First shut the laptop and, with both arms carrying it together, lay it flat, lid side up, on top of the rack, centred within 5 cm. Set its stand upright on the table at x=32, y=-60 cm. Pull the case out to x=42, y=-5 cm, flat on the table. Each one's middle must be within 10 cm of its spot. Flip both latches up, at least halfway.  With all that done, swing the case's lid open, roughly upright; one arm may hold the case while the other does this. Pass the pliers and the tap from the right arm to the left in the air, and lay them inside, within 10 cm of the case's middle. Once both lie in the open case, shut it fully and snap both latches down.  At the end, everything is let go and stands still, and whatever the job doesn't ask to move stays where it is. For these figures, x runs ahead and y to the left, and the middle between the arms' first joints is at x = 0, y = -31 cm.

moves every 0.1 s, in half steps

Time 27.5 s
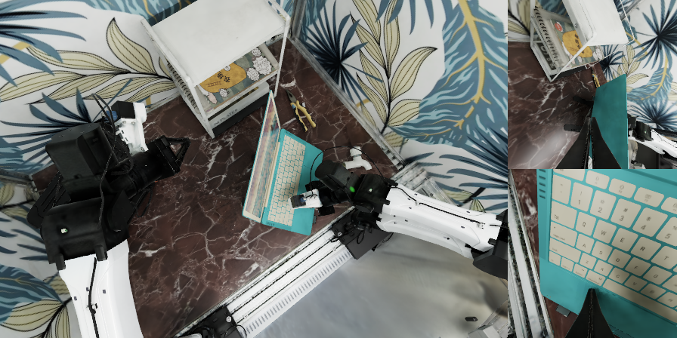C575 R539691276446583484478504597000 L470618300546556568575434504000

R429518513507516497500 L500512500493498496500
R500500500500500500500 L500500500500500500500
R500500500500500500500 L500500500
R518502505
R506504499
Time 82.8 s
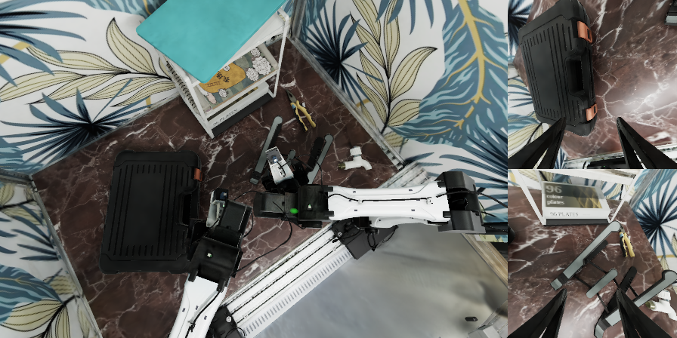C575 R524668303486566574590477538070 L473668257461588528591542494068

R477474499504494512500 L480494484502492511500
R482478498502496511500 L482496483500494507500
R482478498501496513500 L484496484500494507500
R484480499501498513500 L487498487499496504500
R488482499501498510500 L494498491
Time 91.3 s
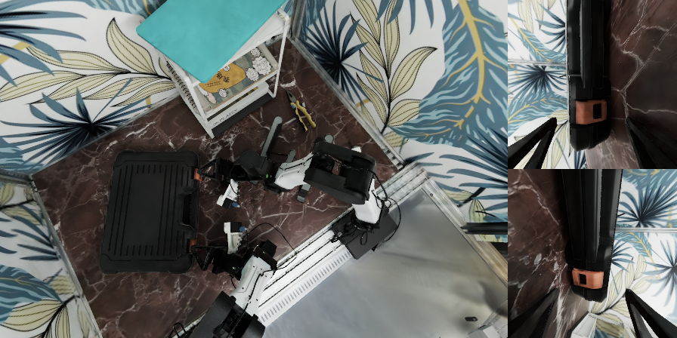C575 R465690298405530501470405501094 L464694243413532538535594500092

hold
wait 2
R481504504 L482504502
R462510506501498503500 L463510504
R450508507 L455508503
R448510506 L456498509
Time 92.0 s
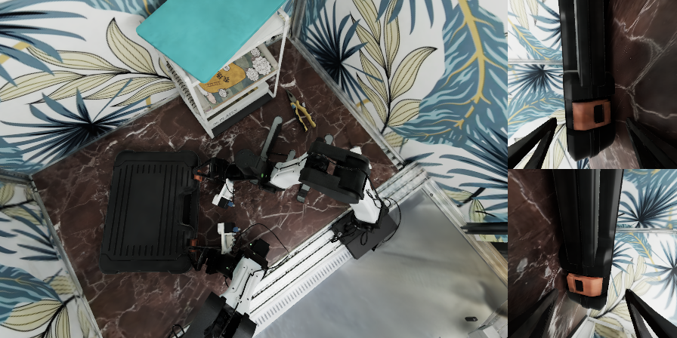C575 R460690299404529501471404500094 L459696242412533535534594497092

R455510503 L467498514508502498500
R455506503 L470498516508504498500
R467508502 L483496515508504498500
R481510504 L492496512508504498500
R489510502498500499495 L498496511507502500495
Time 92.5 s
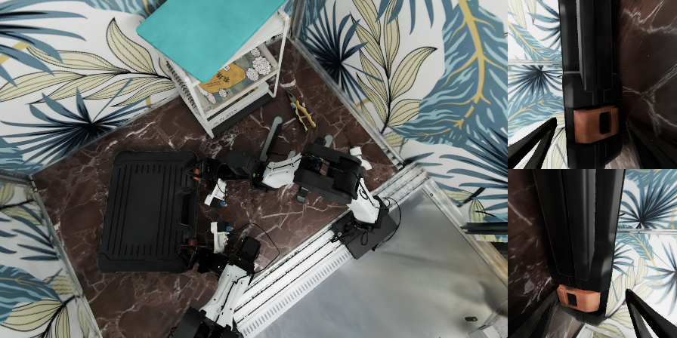C575 R455690299404530501470404500093 L454696243413534537535594497092

R491508503498500499495 L497496508507500500495
R491506503498500499494 L497496505508500498494
R489504505500500500494 L498496503507500500494
R491502503499500502494 L496494502507500500494
R493500503499500502494 L496492502504500501494
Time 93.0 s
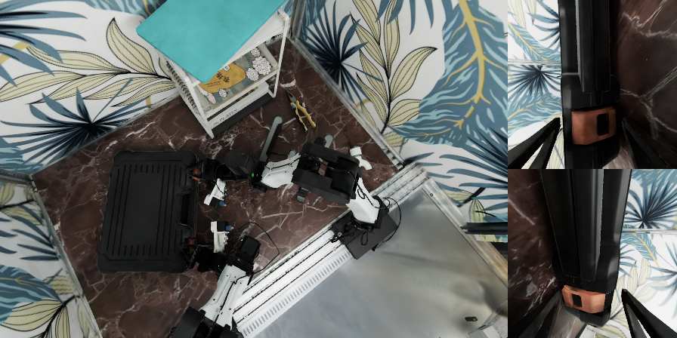C575 R454692299405531501469405500082 L454696243414534537536593499082

R494496501501500503494 L499492502504500501494
R496494502501500503494 L499494502503500502494
R494492501501500503494 L498496499501500503494
R496490502501500503494 L498496499501500503494
R497488501499500504494 L498496499501500503494
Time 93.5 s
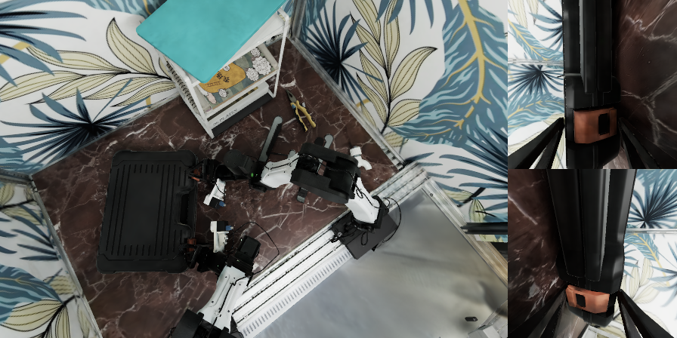C575 R454693299405532501468405501071 L454696244414534538536593500071

R497488501501500506494 L498498499501500503494
R497488501502500504494 L498498499499500502494
R497490501502500504494 L498500499499500502494
R497492501501500503494 L499502497497500501494
R498492499501500503494 L501502498497500501495
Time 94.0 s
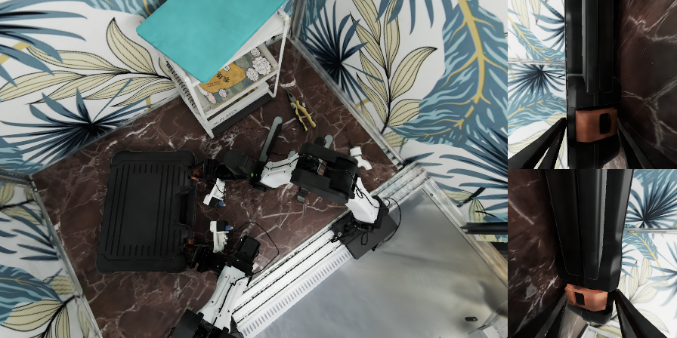C575 R454692299405531501469405501064 L454695244413533538536593501066

R500492500501500503495 L501502498497500501495
R500494500501500503495 L501502498497500501507
R507494500501500488507 L508500498498500484500
R514494500502500472500 L516500498500500468500
R523494501501500460500 L523498498498500453500
